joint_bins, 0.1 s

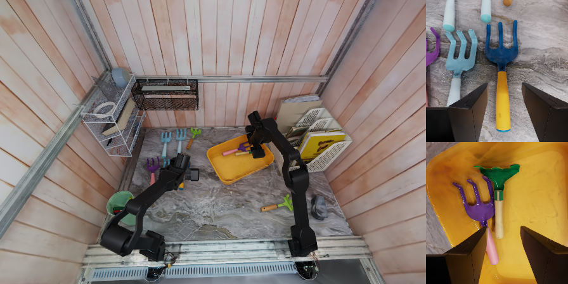R joints 16 132 127 -70 1 98, 486 -164 115, 25 6 -97, -96 -14 -25, 37. L joints -22 82 48 -23 -17 -15, 341 222 92, 59 7 -80, 0 -100 -9, 38. Camera -111 67 892, 63 -2 -77, -2 -100 0

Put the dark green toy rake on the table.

128 128 128 128 128 128 109 128 128 128 128 128 128 111
